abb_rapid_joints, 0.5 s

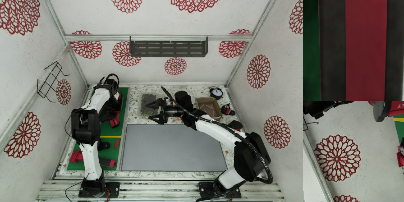R joints 34 92 66 4 -46 93, 305 49 268, 15 96 -25, -33 -19 -92, 70. L joints -4 120 101 -62 3 -5, 440 265 95, 17 -7 -98, 0 -100 7, 35. Camera -133 32 892, 63 1 -77, 0 -100 -1
T_ROB_R: MoveAbsJ [34.3,91.5,65.9,3.6,-46.0,93.5], vmax, fine, tool0;
T_ROB_R: g_MoveTo 70.4;
T_ROB_L: MoveAbsJ [-3.8,119.7,100.9,-61.6,3.0,-5.3], vmax, fine, tool0;
T_ROB_L: g_MoveTo 35.3;

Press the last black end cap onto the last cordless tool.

T_ROB_R: g_MoveTo 69.9;
T_ROB_L: MoveAbsJ [-3.8,119.5,100.6,-63.2,2.7,-5.0], vmax, fine, tool0;
T_ROB_L: g_MoveTo 0.0;
